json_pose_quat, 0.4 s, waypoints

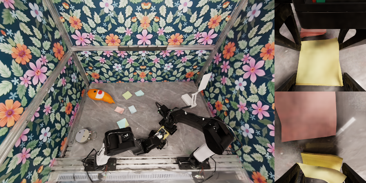R 216 -157 34, 0 0 -100, -75 -66 0, 75. L 176 -116 13, 57 -67 -47, -76 -65 0, 81. Camera -122 62 893, 64 0 -77, -1 -100 -1
{"right": {"position": [0.216, -0.157, 0.034], "rotation": [0.002, -0.910, 0.415, 0.000], "gripper": 0.075}, "left": {"position": [0.176, -0.116, 0.013], "rotation": [0.214, 0.779, -0.360, 0.466], "gripper": 0.081}}

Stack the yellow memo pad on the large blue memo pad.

{"right": {"position": [0.225, -0.174, 0.048], "rotation": [-0.003, -0.910, 0.415, 0.002], "gripper": 0.072}, "left": {"position": [0.177, -0.119, 0.014], "rotation": [0.210, 0.777, -0.366, 0.467], "gripper": 0.080}}
